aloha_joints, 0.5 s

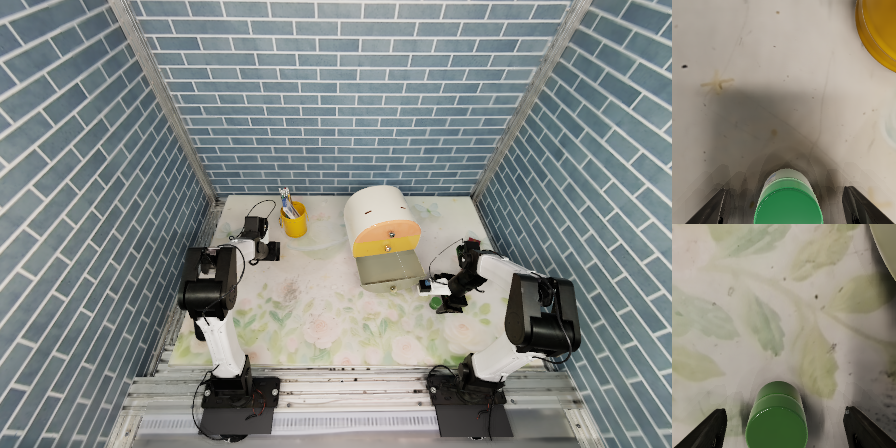R joints -8 93 51 -50 -19 -99, 252 -285 31, 0 33 -94, 100 1 1, 70. L joints 1 112 65 -12 0 0, 451 303 21, 51 0 -86, 0 -100 0, 69. Camera -128 59 881, 64 -2 -77, -1 -100 1
[0.012, 1.951, 1.127, -0.213, 0.003, -0.008, 0.77, -0.133, 1.627, 0.885, -0.867, -0.335, -1.734, 0.79]

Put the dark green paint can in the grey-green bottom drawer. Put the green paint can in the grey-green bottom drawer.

[0.007, 1.952, 1.127, -0.203, -0.006, -0.019, 0.79, -0.134, 1.638, 0.859, -0.840, -0.345, -1.718, 0.79]
